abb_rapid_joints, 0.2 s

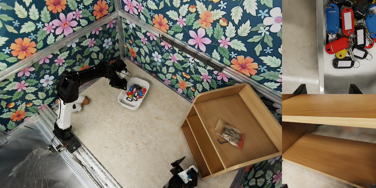R joints -5 84 8 64 0 11, 345 -336 115, 97 -9 -22, -13 -98 -18, 92. L joints 0 119 99 -55 9 -20, 460 279 96, 24 -15 -96, 30 -93 22, 47. Camera 60 -259 1010, 41 37 -83, 67 -74 0
T_ROB_R: MoveAbsJ [-4.9,83.9,8.0,64.4,0.3,11.1], vmax, fine, tool0;
T_ROB_R: g_MoveTo 92.0;
T_ROB_L: MoveAbsJ [-0.2,119.0,99.3,-55.5,9.3,-20.3], vmax, fine, tool0;
T_ROB_L: g_MoveTo 46.6;

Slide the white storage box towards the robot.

T_ROB_L: MoveAbsJ [-0.3,119.8,92.8,-46.8,9.0,-19.9], vmax, fine, tool0;
T_ROB_L: g_MoveTo 45.5;
